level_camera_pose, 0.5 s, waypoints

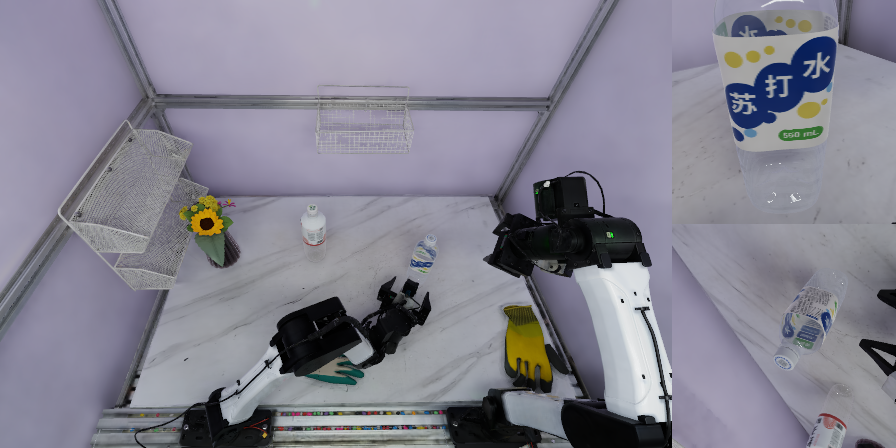R 339 550 397, -13 83 54, -41 45 -79, 57. L 215 810 438, 47 13 87, 88 3 -48, 93. Camera 882, 1 77 64, 100 -1 0
R585637349487583554459545421057 L554703360547513587588503452093

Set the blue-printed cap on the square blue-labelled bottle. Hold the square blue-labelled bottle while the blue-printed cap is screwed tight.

R585637349487583554459546421058 L553698358547509588588501453094
